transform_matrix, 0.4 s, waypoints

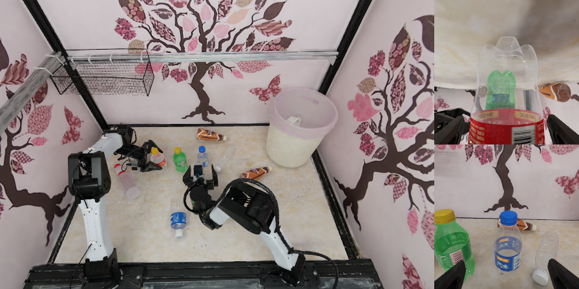R 378 5 127, 100 1 -1, 1 -100 3, 89. L 460 203 83, 7 -76 -64, 99 11 -2, 88. Camera -115 -58 887, 63 -1 -77, -2 -100 -1
right matrix: 0.008 0.013 1.000 0.378 0.030 -0.999 0.012 0.005 1.000 0.030 -0.008 0.127; gripper: 0.089
left matrix: -0.083 0.994 0.071 0.460 0.637 0.108 -0.764 0.203 -0.767 -0.019 -0.642 0.083; gripper: 0.088

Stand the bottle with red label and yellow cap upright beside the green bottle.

right matrix: 0.010 0.008 1.000 0.378 0.029 -1.000 0.007 0.004 1.000 0.029 -0.010 0.127
left matrix: -0.078 0.994 0.079 0.460 0.641 0.111 -0.759 0.214 -0.763 -0.009 -0.646 0.098; gripper: 0.089
